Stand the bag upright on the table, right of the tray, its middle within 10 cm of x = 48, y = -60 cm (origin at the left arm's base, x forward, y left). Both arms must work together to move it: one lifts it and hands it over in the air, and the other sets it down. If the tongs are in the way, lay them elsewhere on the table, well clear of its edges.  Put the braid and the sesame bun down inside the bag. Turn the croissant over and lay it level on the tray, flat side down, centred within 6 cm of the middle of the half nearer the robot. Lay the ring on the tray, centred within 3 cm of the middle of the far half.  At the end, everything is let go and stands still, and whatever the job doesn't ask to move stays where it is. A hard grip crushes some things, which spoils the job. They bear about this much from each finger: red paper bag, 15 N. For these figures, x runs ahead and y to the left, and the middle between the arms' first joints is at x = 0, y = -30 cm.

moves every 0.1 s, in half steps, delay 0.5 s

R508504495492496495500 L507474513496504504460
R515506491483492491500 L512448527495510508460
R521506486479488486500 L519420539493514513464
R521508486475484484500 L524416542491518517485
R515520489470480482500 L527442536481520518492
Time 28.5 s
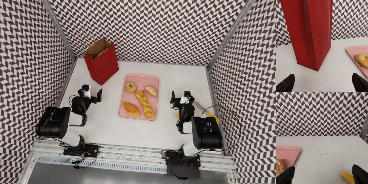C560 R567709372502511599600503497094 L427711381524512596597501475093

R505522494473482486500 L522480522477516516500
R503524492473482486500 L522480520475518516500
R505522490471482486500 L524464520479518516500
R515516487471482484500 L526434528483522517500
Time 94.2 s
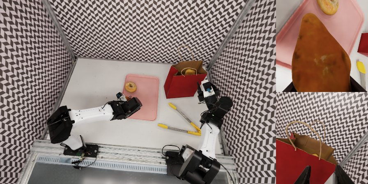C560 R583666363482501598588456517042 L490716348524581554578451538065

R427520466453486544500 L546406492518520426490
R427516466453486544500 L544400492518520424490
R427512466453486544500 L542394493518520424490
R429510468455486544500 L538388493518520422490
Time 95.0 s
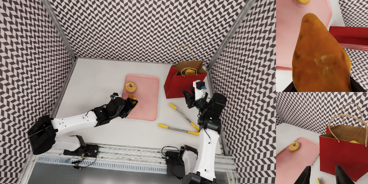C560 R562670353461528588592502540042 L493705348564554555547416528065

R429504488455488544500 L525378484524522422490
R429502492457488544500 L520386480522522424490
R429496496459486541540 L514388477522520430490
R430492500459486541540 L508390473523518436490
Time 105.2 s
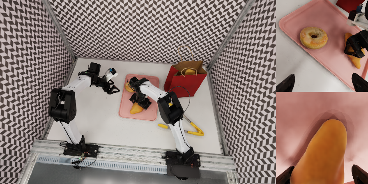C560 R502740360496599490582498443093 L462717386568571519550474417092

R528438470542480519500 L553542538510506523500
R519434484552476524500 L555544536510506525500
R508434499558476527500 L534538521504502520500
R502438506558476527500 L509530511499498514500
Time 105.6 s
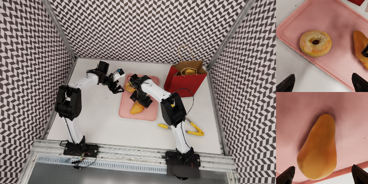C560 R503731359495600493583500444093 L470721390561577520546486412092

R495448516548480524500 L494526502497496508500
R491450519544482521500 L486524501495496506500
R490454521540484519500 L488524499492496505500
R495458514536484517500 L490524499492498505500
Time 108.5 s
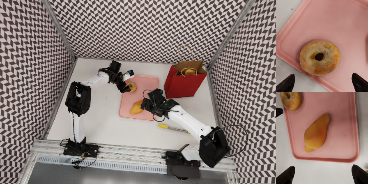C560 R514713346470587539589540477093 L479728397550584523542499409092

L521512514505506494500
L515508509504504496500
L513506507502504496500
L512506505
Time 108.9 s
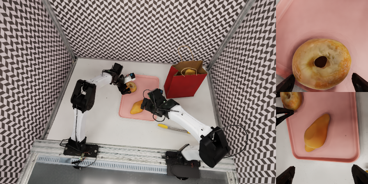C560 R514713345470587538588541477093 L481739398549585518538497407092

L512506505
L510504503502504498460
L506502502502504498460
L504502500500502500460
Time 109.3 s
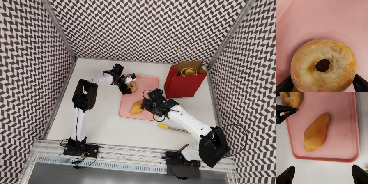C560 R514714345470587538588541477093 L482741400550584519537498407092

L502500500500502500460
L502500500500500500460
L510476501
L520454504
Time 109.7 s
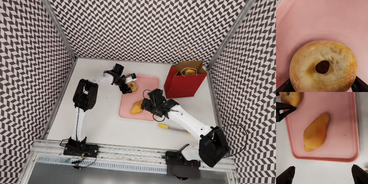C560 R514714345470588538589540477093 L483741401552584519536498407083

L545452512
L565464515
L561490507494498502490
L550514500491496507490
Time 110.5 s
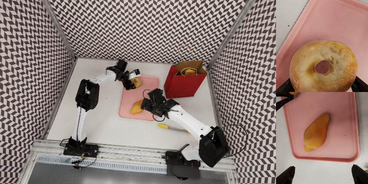C560 R514714345470588538588540477093 L490733405555581521534502406083

L504512504497492506490
L498518502497492506490
L496520500498492506490
L498522502498494504490
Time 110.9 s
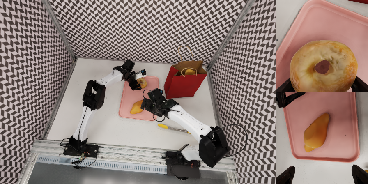C560 R514714345470588538588540477093 L501735405555582517531499405083

L500520504500494504490
L500524504500494504490
L498520504500494504490
L498512504500494504490
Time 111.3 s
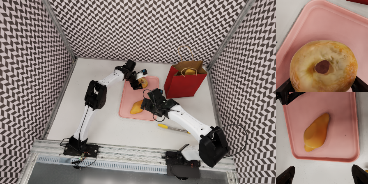C560 R514714345470588538588540477093 L503737406554582517533498406083

L496508504500494504490
L494506504500494504490
L494506504500494504490
L494504504500494504490
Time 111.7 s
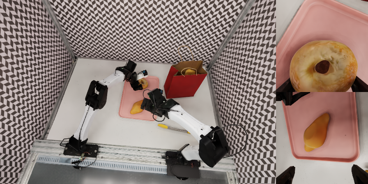C560 R514714345470588538588540477093 L503739406554583517533498406083

L496504502
L498504502
hold
hold
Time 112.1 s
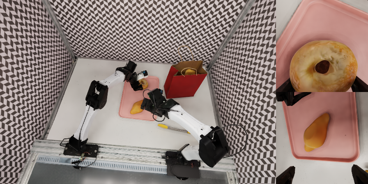C560 R514714345470588538588540477093 L503740406553583517533498406083

hold
hold
hold
L500500500500502500514
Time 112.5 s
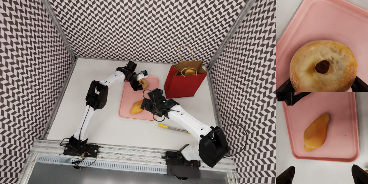C560 R514714345470588538588540477093 L503740407552584518536498407083

L500500500500502500511
L500498500500502500510
hold
hold
hold
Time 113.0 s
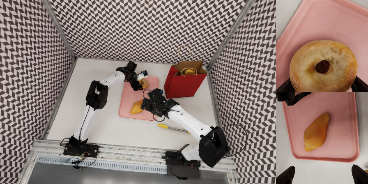C560 R514714345470588538588540477093 L503741407551584518536498407083

L489478493
L479456490
L466432481
L458404475
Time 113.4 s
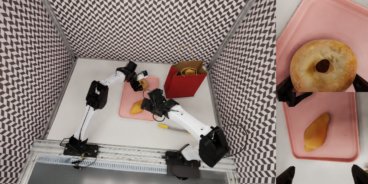C560 R514714345470588538588540477093 L503741407551584518536498407092

L435378469
L419366464506500496500
L414384459503500494500
L422410458
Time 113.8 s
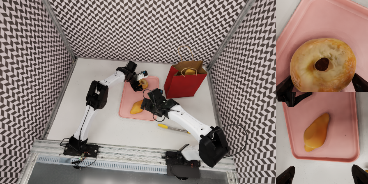C560 R514714345470588538588540477093 L502741406551584517535498406092

L438438459
L451456460
L463462465
L469458470
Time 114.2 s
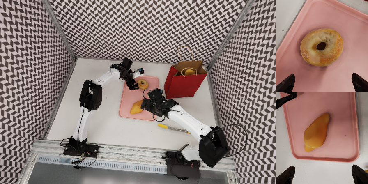C560 R514714345470588538588540477093 L493728402550585518536499407092

L474456474
L474456476
L476460478
L476462478
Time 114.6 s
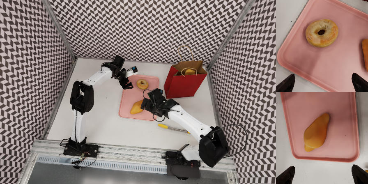C560 R514714345470588538588540477093 L484721398550585518536498407092

L478464478
L478464476
L482464477
L484468481
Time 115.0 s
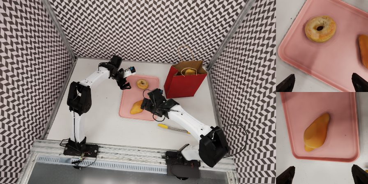C560 R514714345470588538588540477093 L481719396550584518535498406092

L489470483
L491472485
L491474485
L491472485
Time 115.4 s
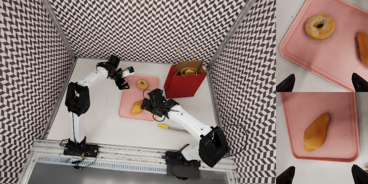C560 R514714345470588538588540477093 L479717395550585518535498406092

L493474489
L497482492
L500496496
L500506496
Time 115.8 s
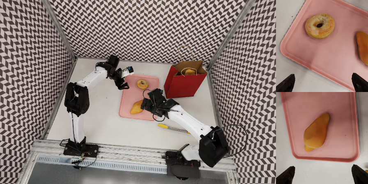C560 R514714345470588538588540477093 L478717395551584517535498406092

L500508498
L500506500
L500504502
L500504502
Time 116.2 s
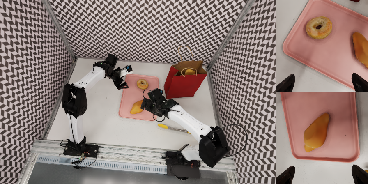C560 R514714345470588538588540477093 L477712394553583519535499406092

L500504502
L500504502
L500504502
L500504502
L500504502
L500504502
L500504502
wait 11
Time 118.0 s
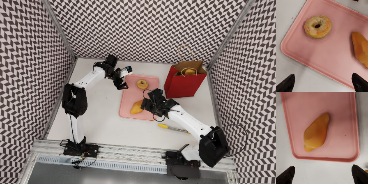C560 R514714345470588538588540477093 L477713393552583517535498406092

done
